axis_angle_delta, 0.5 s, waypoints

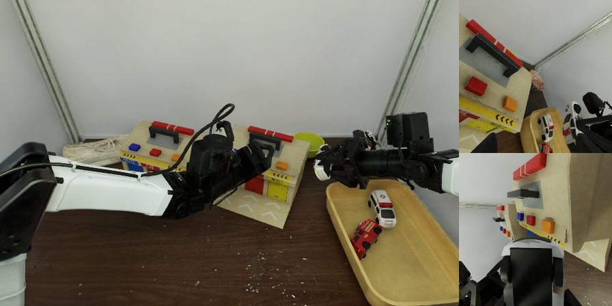R 351 -219 211, 53 71 -46, -12 -47 -87, 39. L 356 -63 230, 74 -64 -19, -29 -56 77, 65. Camera -177 16 669, 78 -1 -63, -1 -100 0

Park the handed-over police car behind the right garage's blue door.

right position: 1.0 4.0 3.4; rotation: 0.80 -0.50 0.32 20.1; gripper: 0.0
left position: -3.5 -2.0 1.3; rotation: -0.98 0.02 0.17 20.2; gripper: 6.5
